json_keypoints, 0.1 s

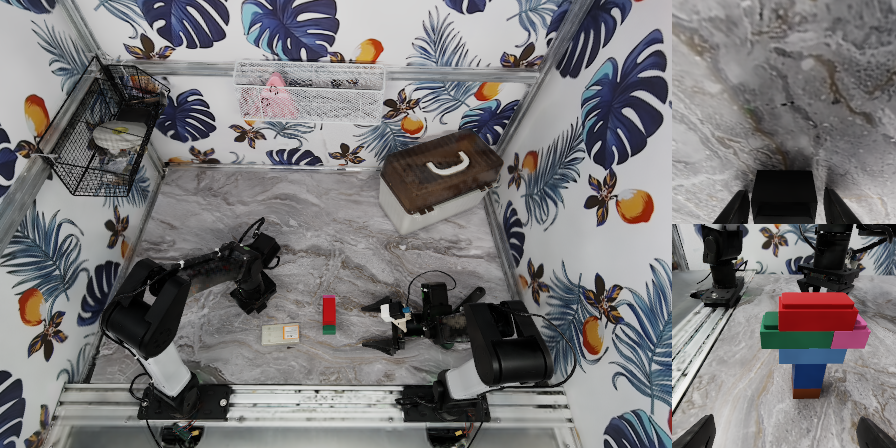R 167 -121 76, 1 98 -18, 100 -1 -1, 85. L 246 166 19, -3 -1 -100, 70 -71 -1, 48. Camera -123 -25 946, 57 -2 -82, 1 -100 2
{"right": {"points": [165.7, -239.3, 97.4, 114.3, -120.7, 76.7, 219.3, -121.8, 75.9]}, "left": {"points": [249.0, 167.6, 139.0, 269.4, 142.2, 18.6, 222.2, 190.4, 19.4]}}

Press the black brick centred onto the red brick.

{"right": {"points": [166.0, -239.4, 97.2, 114.8, -120.7, 76.7, 219.2, -121.8, 75.7]}, "left": {"points": [247.8, 167.0, 138.0, 258.7, 150.0, 17.7, 228.5, 181.4, 18.4]}}
